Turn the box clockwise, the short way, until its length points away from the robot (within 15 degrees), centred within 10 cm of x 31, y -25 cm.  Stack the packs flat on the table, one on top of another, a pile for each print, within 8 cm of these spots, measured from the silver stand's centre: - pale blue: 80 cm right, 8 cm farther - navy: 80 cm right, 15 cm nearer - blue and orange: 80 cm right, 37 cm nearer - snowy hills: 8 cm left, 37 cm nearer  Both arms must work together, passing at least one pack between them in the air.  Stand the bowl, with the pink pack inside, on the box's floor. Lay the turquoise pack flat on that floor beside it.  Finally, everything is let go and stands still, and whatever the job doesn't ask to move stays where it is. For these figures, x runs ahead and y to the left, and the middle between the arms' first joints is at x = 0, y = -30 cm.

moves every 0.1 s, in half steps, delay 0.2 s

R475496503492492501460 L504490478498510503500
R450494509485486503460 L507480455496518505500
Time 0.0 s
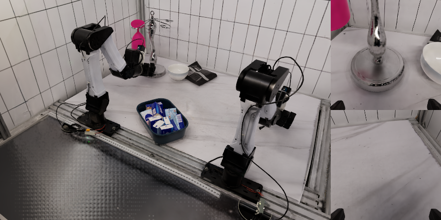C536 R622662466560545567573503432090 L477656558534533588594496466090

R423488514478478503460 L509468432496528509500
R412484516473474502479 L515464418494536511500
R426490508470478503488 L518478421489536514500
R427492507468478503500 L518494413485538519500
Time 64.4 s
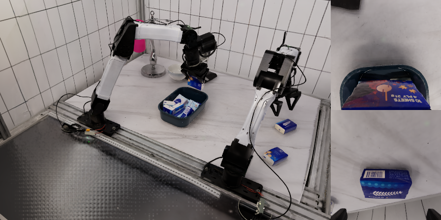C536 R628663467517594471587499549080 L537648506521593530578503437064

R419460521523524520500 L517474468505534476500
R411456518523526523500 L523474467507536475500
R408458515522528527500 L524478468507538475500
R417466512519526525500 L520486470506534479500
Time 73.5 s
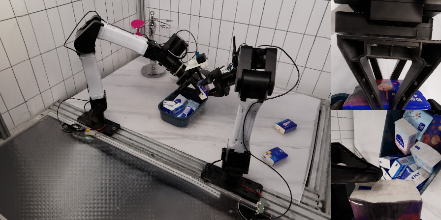C536 R539638473424559528557581485042 L538636473579558478473500404088

R519506485495506494500 L429508494493472522500
R540514468490512487500 L440538492490462533500
R556520450483516482500 L454554490488460536500
R569522439479520479500 L459556494489458534500
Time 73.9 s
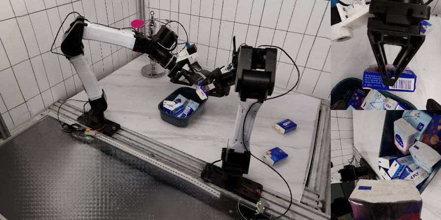C536 R540639473426560529558580484042 L529629475580558486483499401088

R562524442479518479500 L462546501491460528500
R560528438476516479500 L462538504493460525500
R563528435476516479500 L463534502493462525500
R561528436476516479490 L464532500495464524500
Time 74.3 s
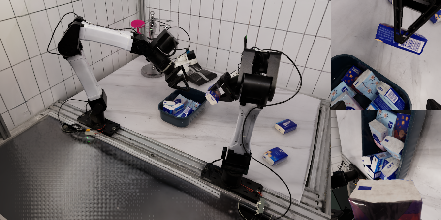C536 R550641466435569532563572471042 L524635473572569496500493400088

R561528433476518479490 L464532500495464524500
R562528432474518478504 L466528502495462524500
R560528435476516479500 L468524503494462521500
R561528433474516478500 L470522503494462521500
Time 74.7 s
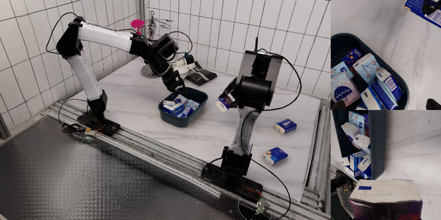C536 R560645457446579531566562458042 L520639472564576504517491402088

R562528432474516478490 L470524503496462522500
R558526434475516481490 L473526502496464522500
R562526432473518479504 L472528501496462525500
R564528430473518479500 L469528501496462525500
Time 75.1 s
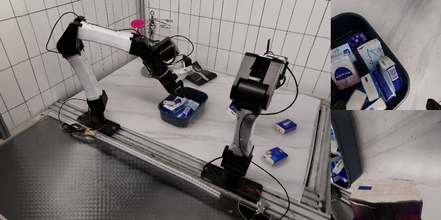C536 R572649448460588528567548443042 L515642471555583512535490407088

R559526432473516479500 L469526501497464523500
R561526431473516479490 L466526502496462525500
R561524431473516479490 L463528502498462526500
R559524432475516481504 L464526500499464524500
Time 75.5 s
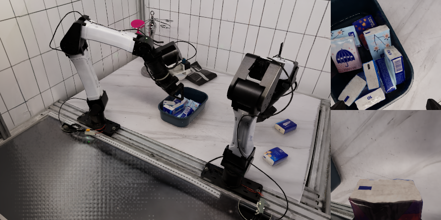C536 R581652441471593522565536433042 L513645470546587516548491413088

R559524432474518478500 L462528501498464526500
R564524433474518478500 L462528501498462526500
R563522437477516477490 L463526502499464524500
R567530438477516477490 L463524499499468524500
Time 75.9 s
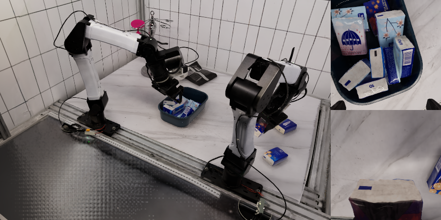C536 R590655431482597514560522423042 L509648469534592520563493422088

R562536442477516480504 L464520500500472523500
R557538448479514481500 L466518502501474521500
R548532461481510485500 L470516503503480520500
R533536473486506489500 L475512503503486515500
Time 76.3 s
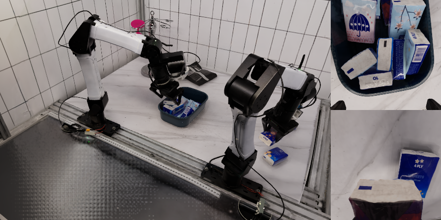C536 R599659423493600507554509416042 L507650469525595521574496433088

R522538481489504494500 L482508504506492512500
R514540485492502497490 L485506503506496509500
R513536490492502497490 L486506505506498509500
R513530493494502498504 L486506505506498509500
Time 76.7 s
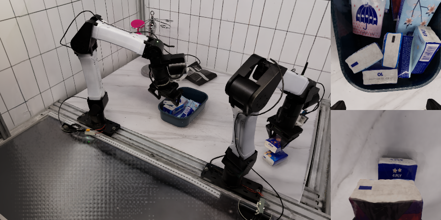C536 R603664419499600502551502414042 L505651468520596521578497438088

R512526491494502498500 L489504504506500509500
R509526492493502500500 L492502504505500506500
R507528490493502500500 L496500502
R507526490494502501500
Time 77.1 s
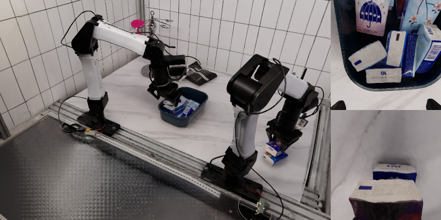C536 R605667419500600502551501414042 L504652469517596523579501438088

R506520492494502501500
R504512491
R503510492494502501500
R502510491493502502500
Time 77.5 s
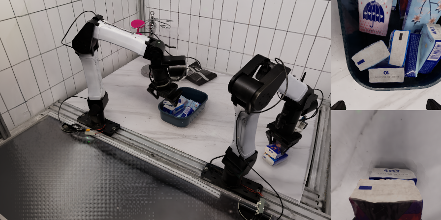C536 R605670419501600501550501414042 L503652469516596524579503438088

R500510490493502502500
R499508492495502504500
R499504494
R499502494
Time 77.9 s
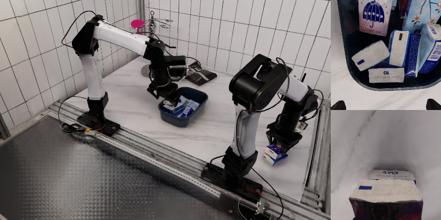C536 R606671418501600500550500414042 L503652469516596524579503438088

R498502496
hold
hold
hold
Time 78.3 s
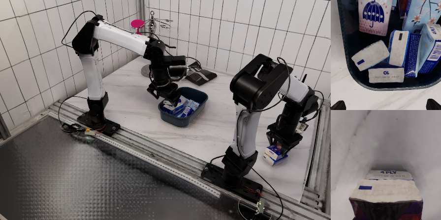C536 R606671418500600499550499413042 L503652469516596524579503438088

R498500499500500500526 L503512502498498499472
R498500499500500500526 L504524505500496497472
R497476500500500500517 L506540509500496497484
R497460500 L504550511
R500448503 L503548512
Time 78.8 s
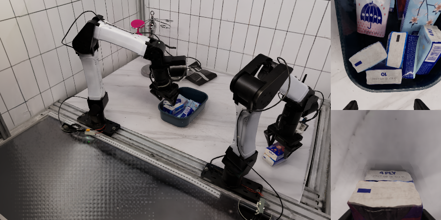C536 R606671418500600499550499413066 L504653469517596524579502438061

R508442506 L505540514
R506444505504500495500 L504534511
R504452505 L501530511
R502458504 L500528510
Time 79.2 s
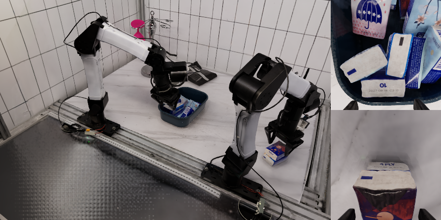C536 R605666417498600497550499413067 L505659470517596524580501440061

R504460505504500495500 L497526510
R504462505505500494500 L496526509
R508460506505500494500 L496526509
R508462506505500494500 L494526508
